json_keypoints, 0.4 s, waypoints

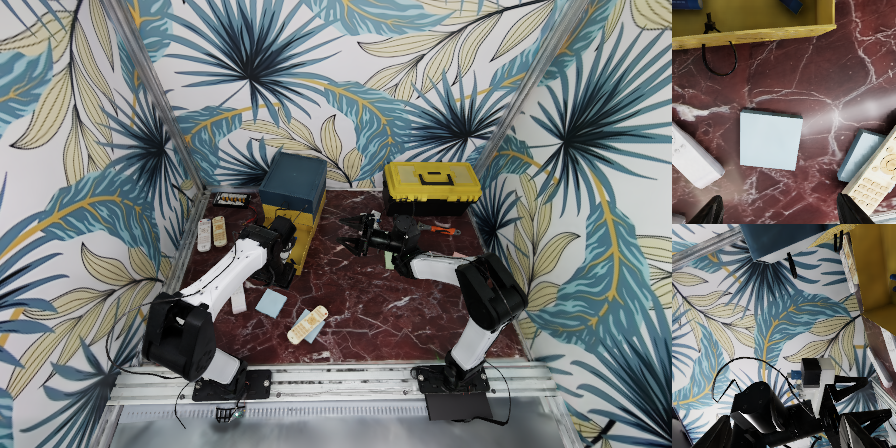R 366 7 225, 28 96 -1, -32 8 -94, 66. L 251 200 131, 7 1 -100, -32 -95 -3, 66. Camera -113 76 901, 60 -6 -80, -3 -100 5
{"right": {"points": [332.2, -108.2, 227.1, 379.6, 3.5, 266.2, 352.3, 10.4, 184.8]}, "left": {"points": [242.7, 198.9, 250.2, 237.3, 159.1, 129.2, 265.2, 240.6, 131.9]}}

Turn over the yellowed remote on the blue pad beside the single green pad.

{"right": {"points": [332.1, -107.9, 227.3, 379.6, 3.8, 266.5, 352.2, 10.7, 184.9]}, "left": {"points": [138.6, 133.8, 207.0, 127.8, 82.2, 90.9, 190.0, 141.5, 90.6]}}
